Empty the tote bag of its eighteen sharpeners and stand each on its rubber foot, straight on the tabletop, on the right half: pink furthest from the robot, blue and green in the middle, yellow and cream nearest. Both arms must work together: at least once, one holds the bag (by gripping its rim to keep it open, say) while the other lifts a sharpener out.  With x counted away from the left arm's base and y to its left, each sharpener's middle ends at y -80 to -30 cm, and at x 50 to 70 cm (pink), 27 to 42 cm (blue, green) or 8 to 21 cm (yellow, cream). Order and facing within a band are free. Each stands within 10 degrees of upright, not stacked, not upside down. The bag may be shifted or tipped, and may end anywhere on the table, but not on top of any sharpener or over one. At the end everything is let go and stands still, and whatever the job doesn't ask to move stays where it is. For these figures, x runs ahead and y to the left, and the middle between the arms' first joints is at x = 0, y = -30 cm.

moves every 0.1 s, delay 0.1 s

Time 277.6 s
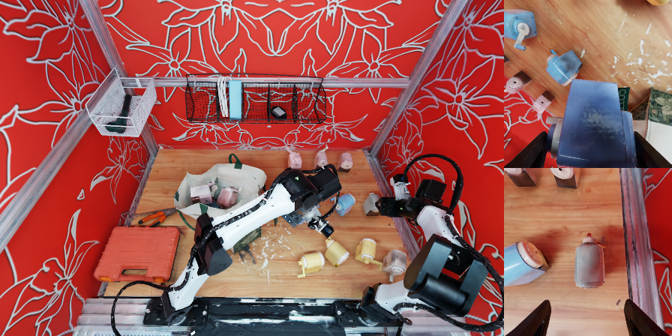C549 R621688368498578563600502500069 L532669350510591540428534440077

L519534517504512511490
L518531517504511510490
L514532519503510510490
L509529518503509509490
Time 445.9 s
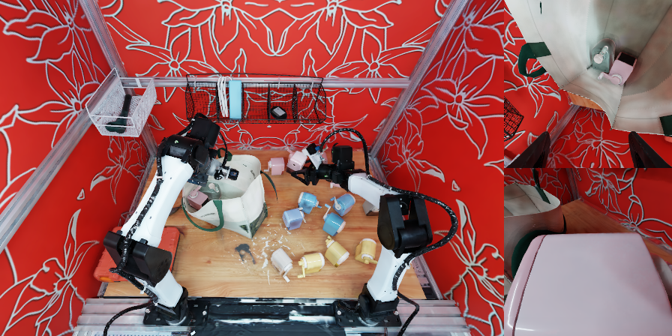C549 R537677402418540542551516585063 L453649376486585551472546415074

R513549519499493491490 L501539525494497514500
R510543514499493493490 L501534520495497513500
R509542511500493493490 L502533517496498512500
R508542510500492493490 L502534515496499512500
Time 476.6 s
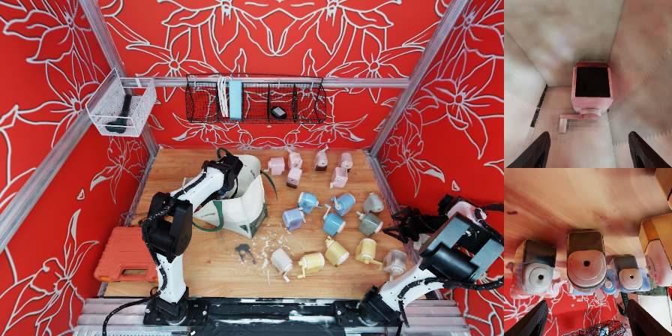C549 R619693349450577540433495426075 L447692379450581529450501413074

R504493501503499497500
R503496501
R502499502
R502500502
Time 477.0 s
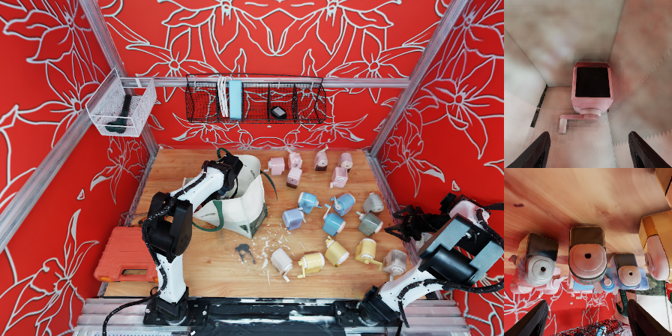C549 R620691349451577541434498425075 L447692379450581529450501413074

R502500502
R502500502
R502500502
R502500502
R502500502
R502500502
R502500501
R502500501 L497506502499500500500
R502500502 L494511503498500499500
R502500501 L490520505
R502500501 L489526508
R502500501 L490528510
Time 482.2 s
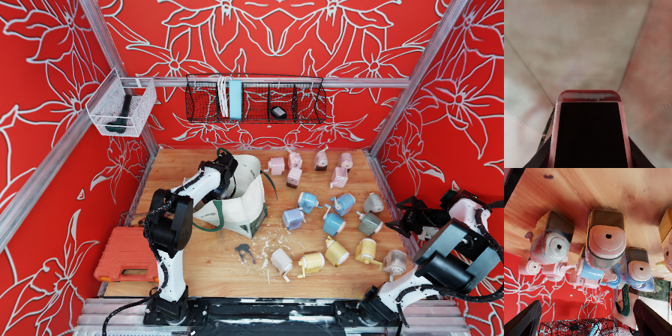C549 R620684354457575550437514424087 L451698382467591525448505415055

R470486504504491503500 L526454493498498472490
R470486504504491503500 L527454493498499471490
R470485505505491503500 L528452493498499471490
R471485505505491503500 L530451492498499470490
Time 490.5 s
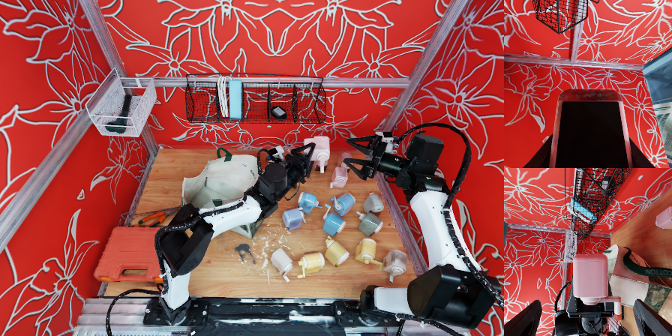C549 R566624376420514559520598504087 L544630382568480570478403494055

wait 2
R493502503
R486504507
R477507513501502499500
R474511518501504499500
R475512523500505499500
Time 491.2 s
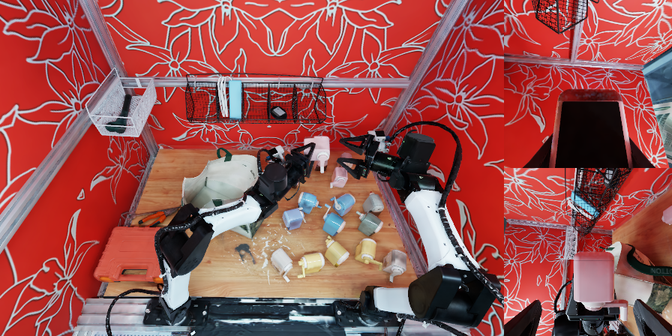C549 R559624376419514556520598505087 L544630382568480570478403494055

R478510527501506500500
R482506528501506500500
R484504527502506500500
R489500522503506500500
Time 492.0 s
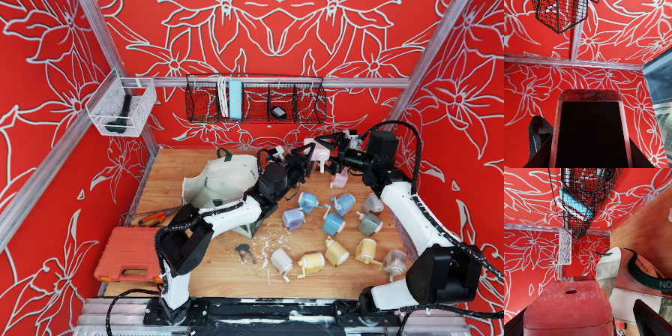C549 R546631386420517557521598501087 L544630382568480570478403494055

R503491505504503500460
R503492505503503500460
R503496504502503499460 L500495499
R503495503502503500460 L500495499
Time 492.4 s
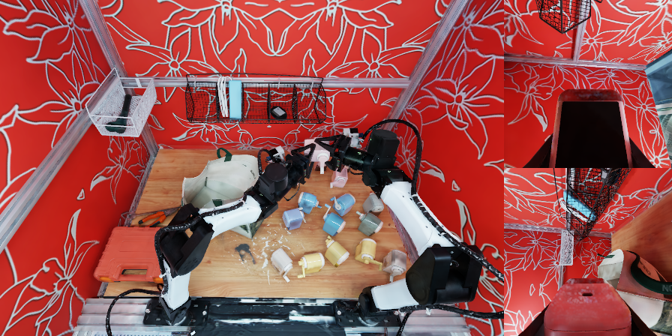C549 R546630387420515558521598503055 L544631382569482570479402495055

R503496503502502500460 L499495499
R503496503 L499496500502500498520
R503496503 L499496500501500498520
R503497503 L499496500501500499518
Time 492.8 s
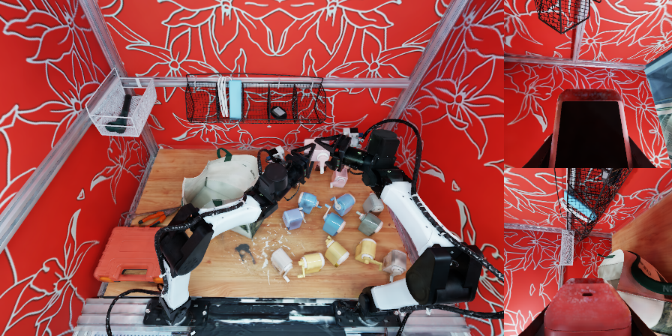C549 R546629387420515559521598503055 L544629382568480570478403494065

R500496500 L501504500
R500497500 L502505500
R499497499 L501505501
R499498499 L494507494
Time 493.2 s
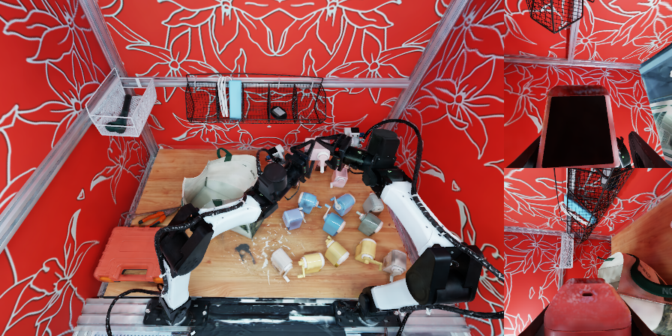C549 R546629388421515560521598503055 L543628382568478570476403493074

R499498499 L487510487
R499498499 L478514477
L473516472499500503500
R504510504499501495490 L478517478500499509518
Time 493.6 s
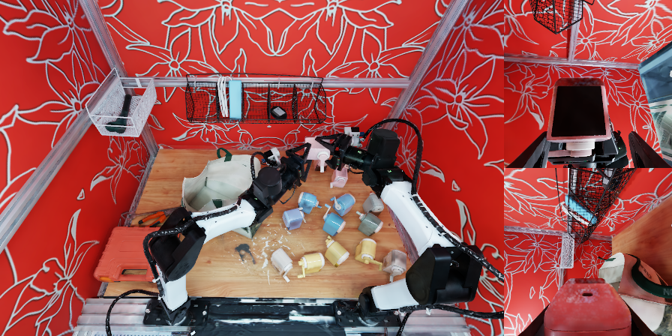C549 R546629388421515560521598504055 L538628377568478570476403493074

R509521509497503491490 L484518485500498516518
R516532513495505486490 L491523493499498522510
R523541514493506483490 L495534498497498527500
R523539512494506484490 L498542502495499527500
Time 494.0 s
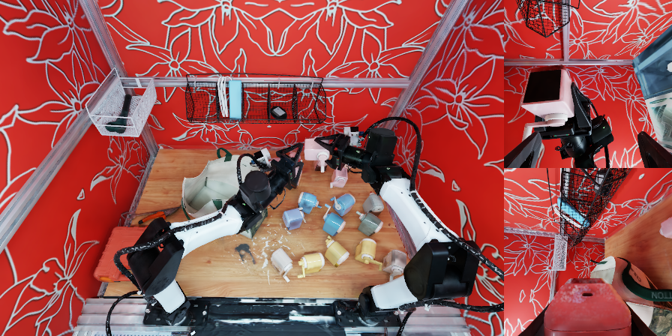C549 R548633391424521561529596502055 L531623371568478570482403486091

R526540509494505482490 L499546503494499529500
R528539507494505481490 L497544502494500530500
R526534506494504483490 L496537502495500527500
R530534504494503482490 L493531500496501527500
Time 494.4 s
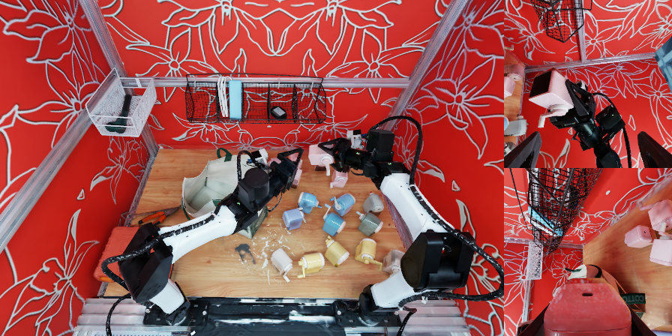C549 R556643395433536565544590496055 L529628370570493572503401487091

R533535503494502481490 L492529499497502527500
R532532501494502483490 L492530499496502526500
R535531500494501482490 L491531498496502526500
R536531500493500482490 L490532498495503527500
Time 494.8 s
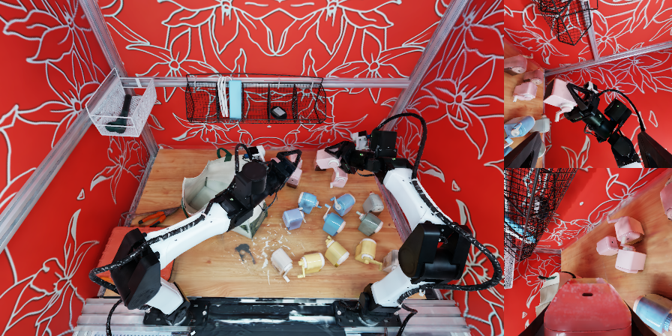C549 R566652398443549566559580491055 L526629370570504572521403485091

R534527500494500483490 L490532498495503526500
R537528499493500483490 L487531497495503526500
R538528498493499482490 L486531495494504526500
R538526498493498483490 L485531495494504526500
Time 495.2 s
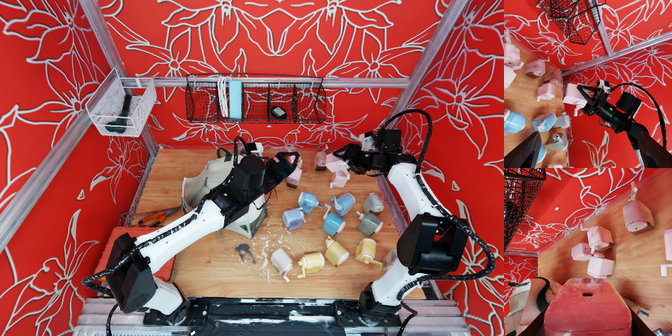C549 R577658401453560565572569488055 L522630369569517571539409484091

R540526499493498483490 L484530495494504526500
R540526499493497483490 L482531494494504526500
R539526500493497483490 L481531494493505526500
R539526502493496483490 L479531493493505526500
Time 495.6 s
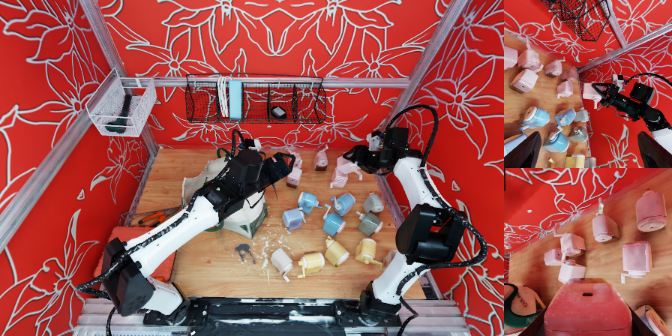C549 R590664404465569563583555487055 L518631368566530569555418483091

R538527503493496483490 L477529493493505526500
R538527505493496484490 L477530492493506526500
R536529506492495484490 L474529492492506526500
R535530508492495484490 L473529491492506526500
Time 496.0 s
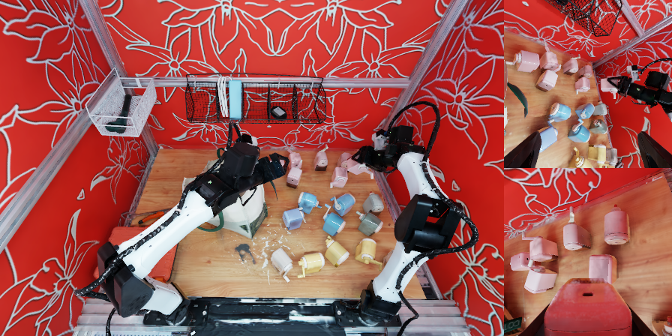C549 R602670409476576561591539488055 L511632367561542567569430481091

R532531509492494484490 L472529491491506525500
R529534510491494485490 L470531490490506526500
R527535511491494485490 L467532490490506526500
R524534510491494487490 L468532491489506525500
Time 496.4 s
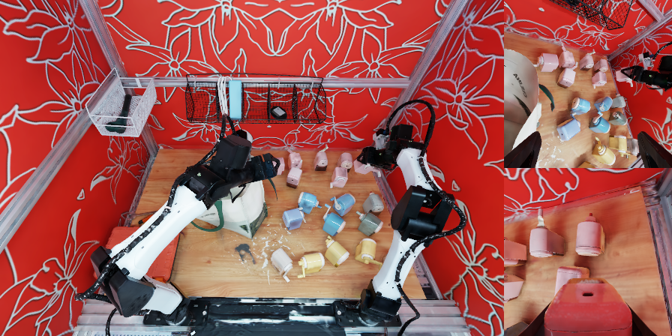C549 R612678416486581558597523491055 L503632366555553565580443479091

R521537509491494487490 L464534490488507527500
R518539510491494487490 L461534490488507528500
R514535508492495489490 L465536491488507525500
R509535504492496492490 L462540490486507526500
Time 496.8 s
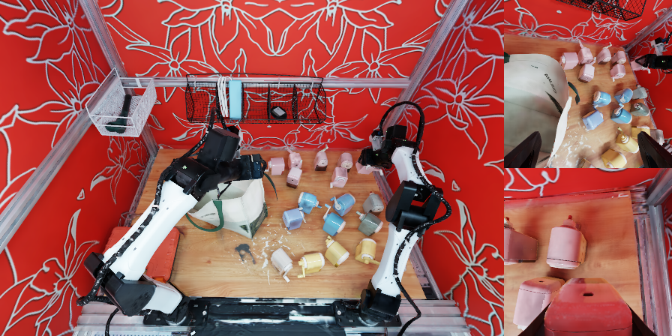C549 R619687423495584554600508497055 L492632365546562563588459476091

R505533500493497494490 L458540490485507527500
R504527499495498496490 L461535490486507524500
R502523498496498498490 L459534488485507524500
R500523497497499499490 L457536485484507524500
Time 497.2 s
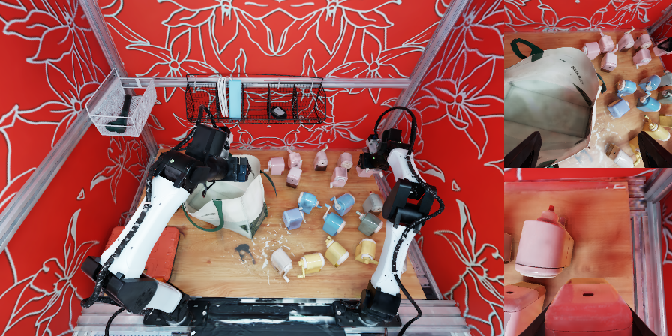C549 R622695425500586551600501499055 L480635365535572559593476474091

R498525494496499501490 L455535485484507523500
R497524492495500501490 L454535483484507523500
R497519491495500502490 L454534481484507522500
R497515492495500502490 L467528483486506517500
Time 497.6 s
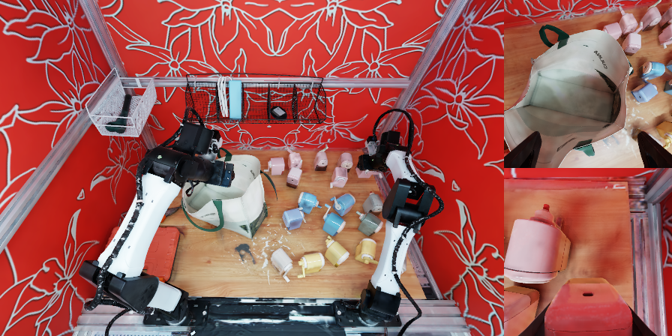C549 R623698426501586552600500499055 L467638363524581554595491471091

R496515491495500502490 L480523485488504512500
R496516490494500502490 L491519487489503507500
R496516490494500502490 L494517489490502505500
R496514491495500502490 L495516491491501504500
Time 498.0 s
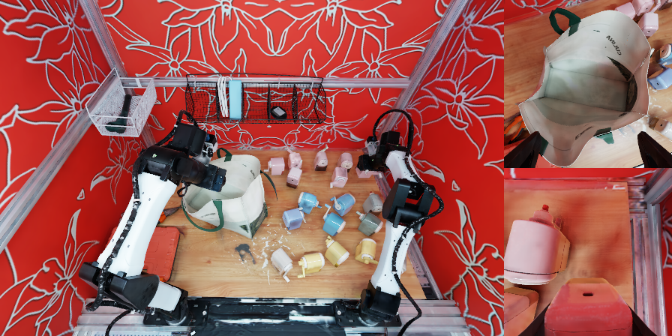C549 R623698426501586552600499499055 L461641361518585550595498468091

R497515492495500502490 L495516492491500504500
R497515494496500501490 L496514493492500503500
R498515497 L497512496493499502500
R498515498 L499510499495499502500
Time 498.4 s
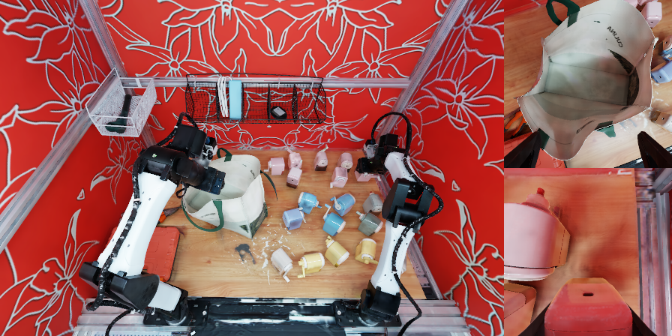C549 R622702424500588548600501499055 L460643359517587546594499467091

R499511501 L500506500
R500507503 L500502501
R500502504502500500521 L501500500
R500499504502500500521
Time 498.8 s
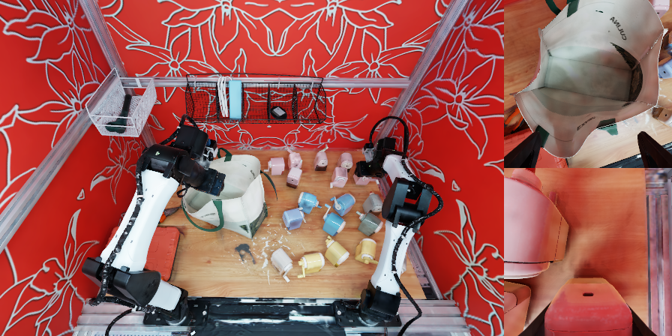C549 R622707423499589546600501499056 L460645359515589542595500467091

R500499503502500500519
hold
hold
R498500499
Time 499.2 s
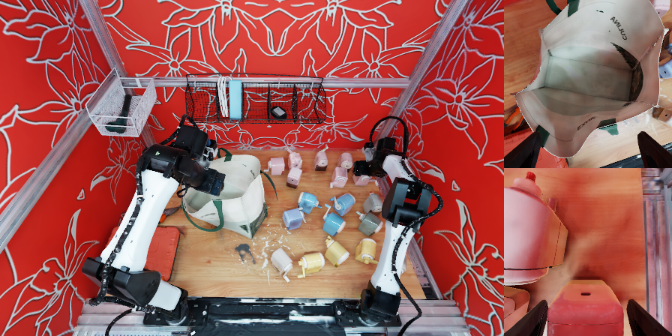C549 R622706424500588548600501499075 L459645359515589542595500467091

R499495497
R499490495
R499479492
R499468489
R499459487
R499452489
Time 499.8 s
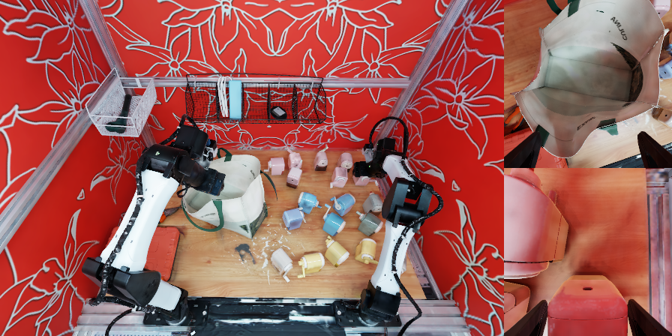C549 R622707422499589546600501499075 L459645359515589543595500468091

R500451491503499499500
R500455494504499499500
R500462495503499500500
R500466495
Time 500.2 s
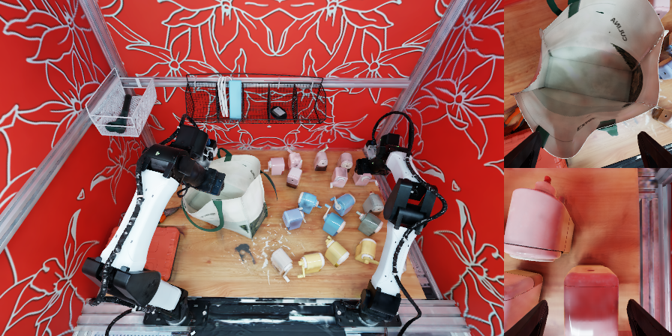C549 R621699420499589546600501500075 L460645359515589543595500468091

R500467496503500500500
R500468495503500500500
R500466495504500500500
R501464496504500499500
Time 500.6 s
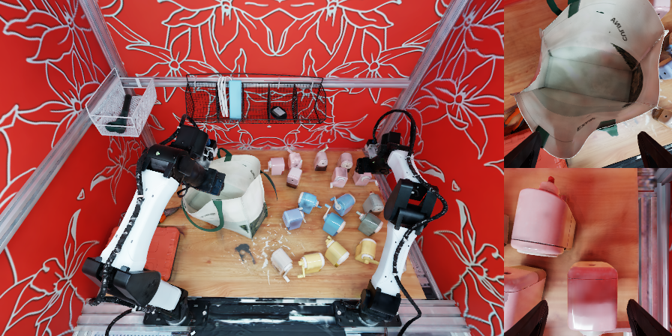C549 R621697419499590544600502500075 L460645359515589543595500468091

R501463497505500499500
R502466498505500499500
R502470498504500499500
R502473499504500500500
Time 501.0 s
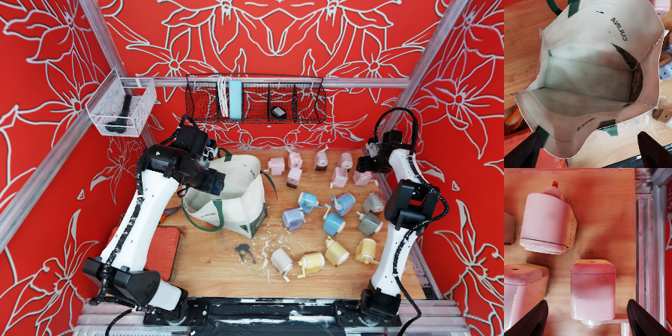C549 R621695418499589545600501500075 L460645359515589543595500468091

R502474499504500500500
R502475499504500500500
R502476499504500500500
R502477499504500500500
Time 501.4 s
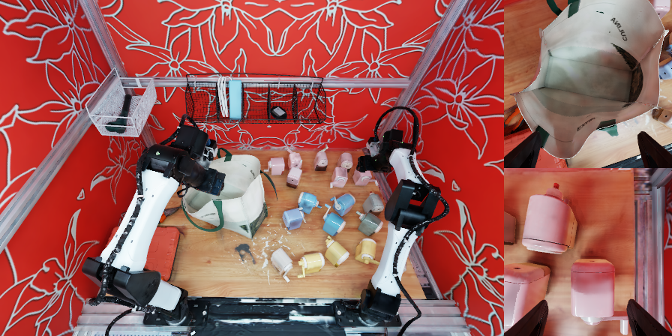C549 R621693418499589545600501500075 L460645359515589543595500468091

R501482500503499500500
R500491500
hold
R498506499
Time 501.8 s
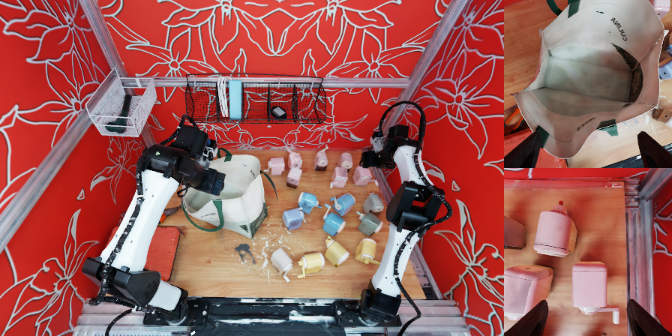C549 R621686418499587549600501500075 L460645359515589543595500468091

R499506499
R500506500
R500506500
R500505500
R500505500
R500505500
R500505500
R500505500
R500505500
R500505500
R500505500
R500505500
R500505500
R500504501
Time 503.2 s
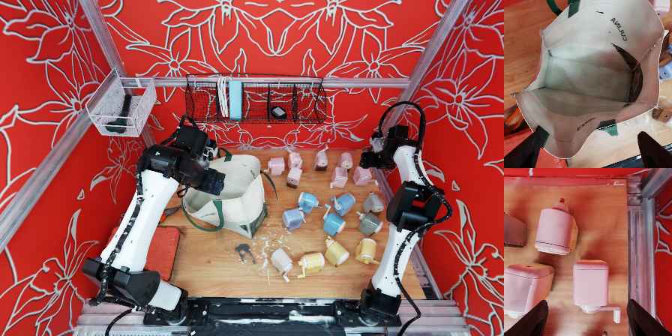C549 R621687418499588548600501501075 L459645359515589543595500468091

R500503501
R500503501
R500502501
hold
hold
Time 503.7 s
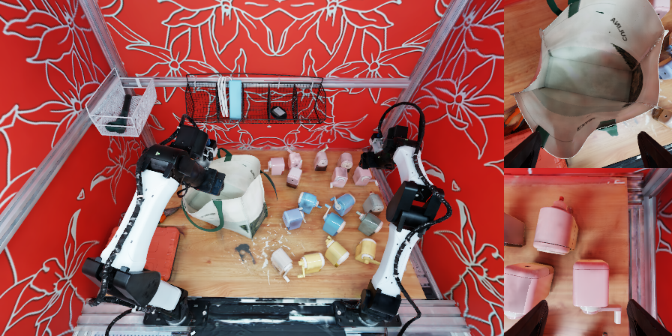C549 R621687418498588548600501501075 L459645359515589543595500468091

hold
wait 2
R494491490500502501500
R487484479498504503500
R481474469498506504500
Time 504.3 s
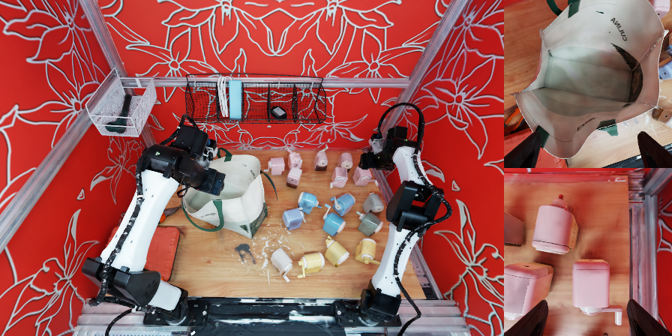C549 R621690417498589546600502500075 L459645359515589543595500468091

R480456465500507503500
R478446464502507503500
R483456474502505501500
R483466471500505501500
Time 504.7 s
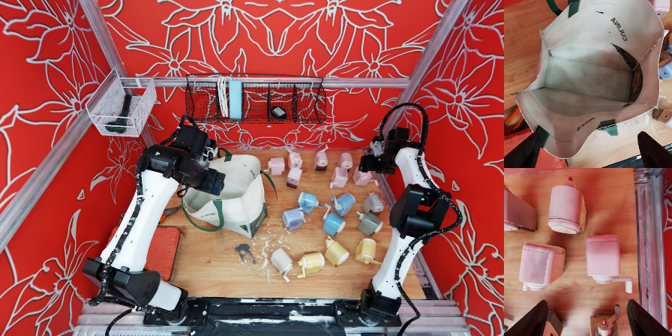C549 R616682408497590544600506495075 L459645359515589543595500468091

R483473466498506501500
R480472458497506501500
R485471468499505500500
R485466469502505499500
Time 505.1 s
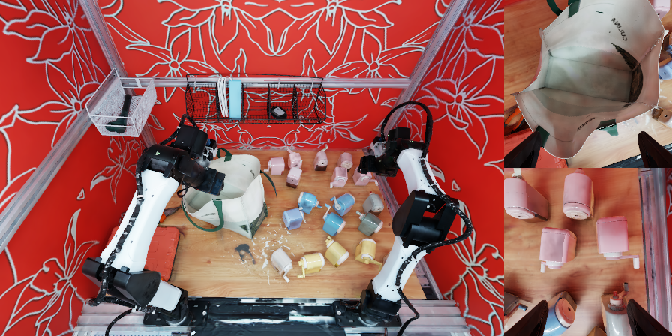C549 R611677399496590542599508492075 L459645359515589543595500468091

R485468466501505499500
R481470459500505499500
R486472468501504498500
R486472467502503497500
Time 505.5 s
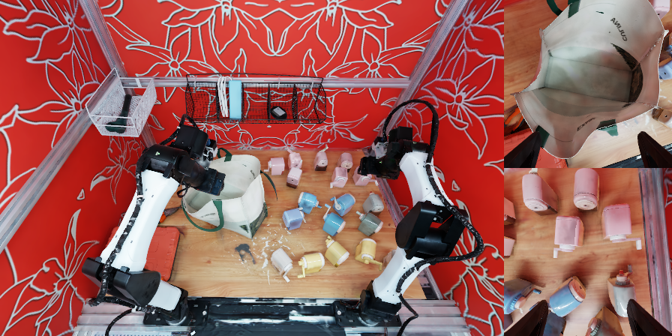C549 R606670391497590543599508490075 L459645359515589543595500468091

R486473465502503497500
R482473459502503497500
R487475467502502497500
R487473467504502497500
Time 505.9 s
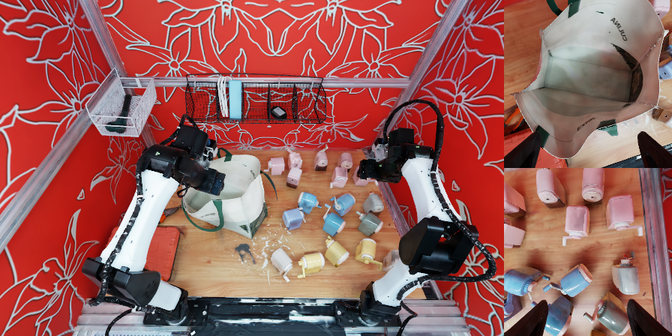C549 R600664383498589545599507490075 L459645359515589543595500468091

R486475466504501496500
R482475460504500496500
R486477468504501497500
R487476468505500497500
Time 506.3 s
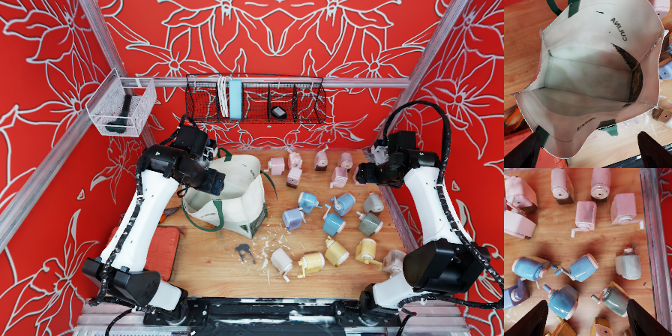C549 R595657374499587549600505492075 L459645359515589543595500468091

R487478466506500497500
R482478460506498496500
R488480468506499497500
R488478469508499497500
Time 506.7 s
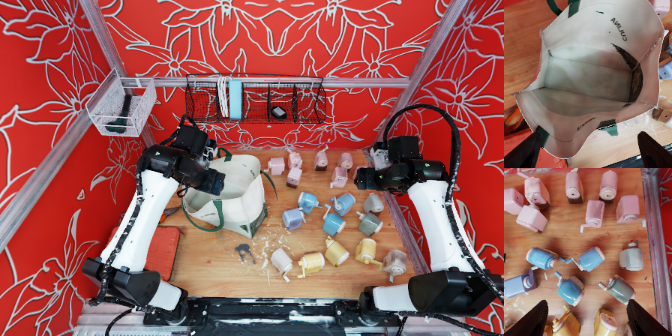C549 R589651366499584554600504497075 L459645359515589543595500468091

R489482470507499498500
R487483469507497498500
R489481471508498498500
R494486478506500498500
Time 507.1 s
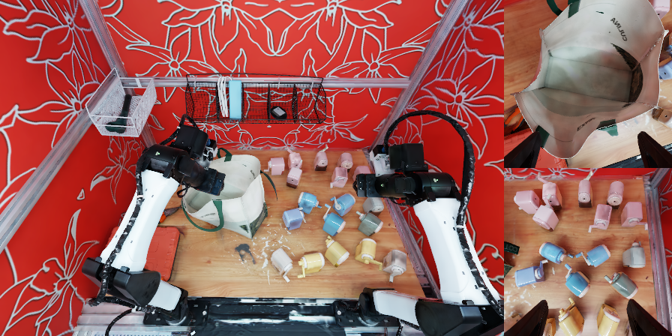C549 R584645358497579561600503502075 L459645359515589543595500468091

R496490481504500498500
R498493484503500499500
R498493484503500499500
R498492484504500499500
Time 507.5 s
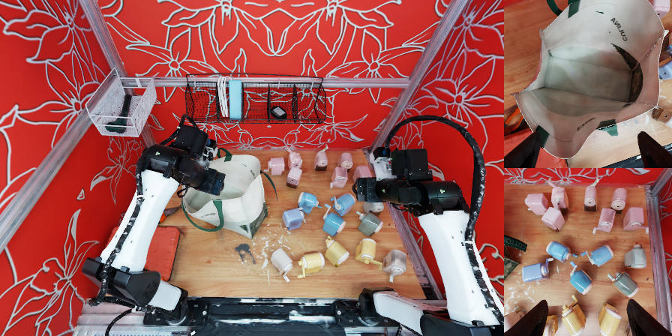C549 R581643354495577564600502505075 L459645359515589543595500468091

R498491484504500499500
R499492485504500499500
R499493486504501499500
R499494486504501499500
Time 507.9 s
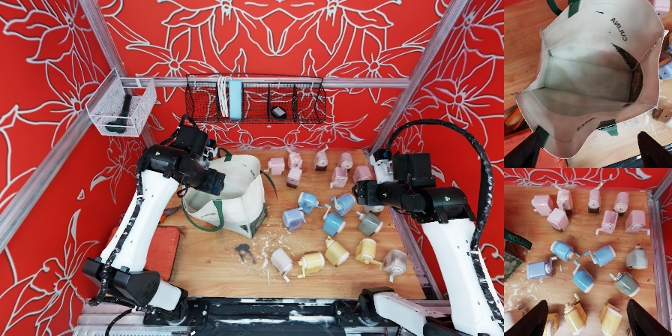C549 R579641352493575566600502508075 L459645359515589543595500468091

R500495489503501499500
R503495491502502499500
R504496493502503499500
R504496494501503499500
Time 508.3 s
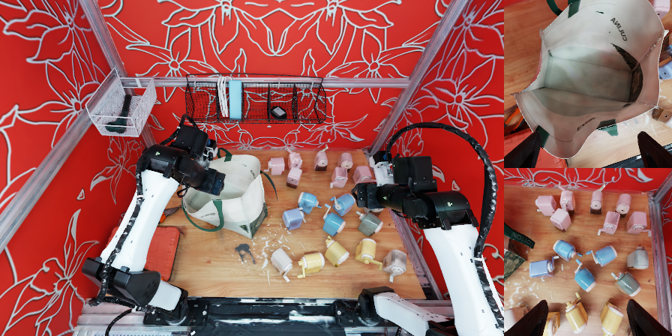C549 R578640350493574567600501509075 L459645359515589543595500468091

R503496494502502499500
R503496494
R503496495
R502497496
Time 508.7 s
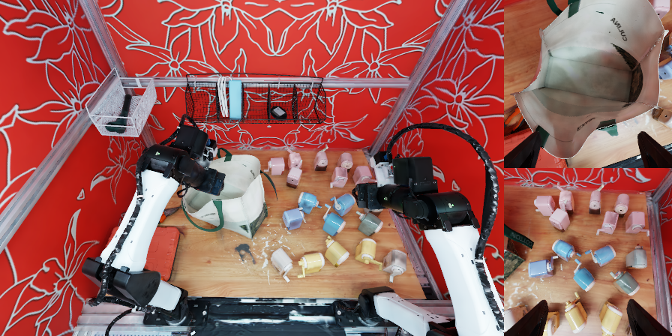C549 R579640349494573568600501508075 L459645359515589543595500468091

R501500498
hold
hold
hold
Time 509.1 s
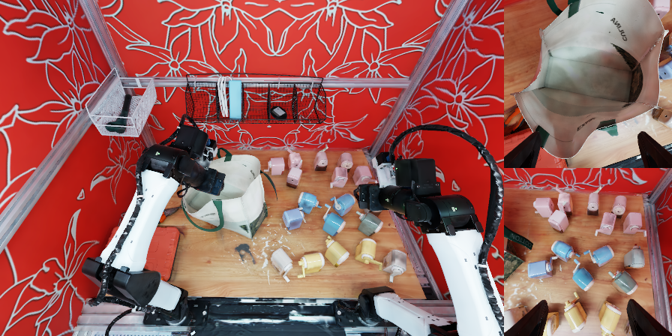C549 R579639348495573568600500507075 L459645359515589543595500468091

hold
hold
hold
hold
